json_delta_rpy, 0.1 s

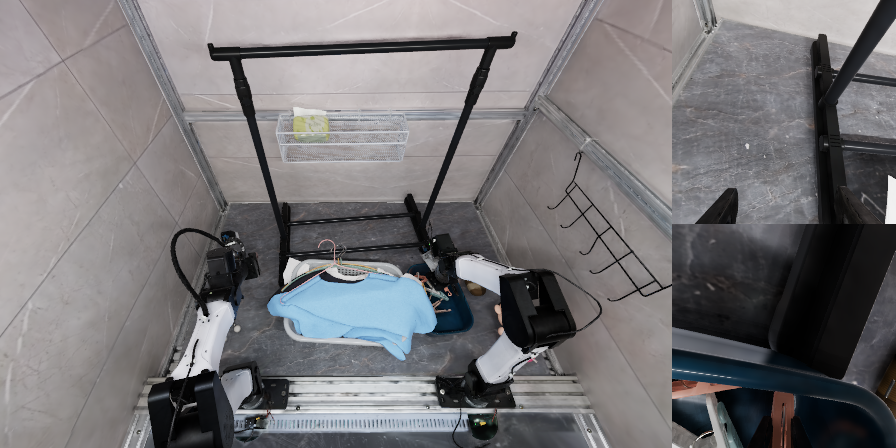R 339 -295 37, 31 -22 -92, 40 -85 34, 12. L 340 351 175, 83 4 -55, 14 -98 14, 56. Camera -129 70 890, 65 0 -76, 0 -100 -1

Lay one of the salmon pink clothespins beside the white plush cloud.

{"right": {"position": {"x": -1.9, "y": 1.4, "z": 10.3}, "rotation": {"roll": 1.2, "pitch": 0.1, "yaw": 0.0}, "grip": 0.00}, "left": {"position": {"x": 0.5, "y": 0.4, "z": 0.2}, "rotation": {"roll": 0.0, "pitch": -0.2, "yaw": 0.0}, "grip": 0.60}}
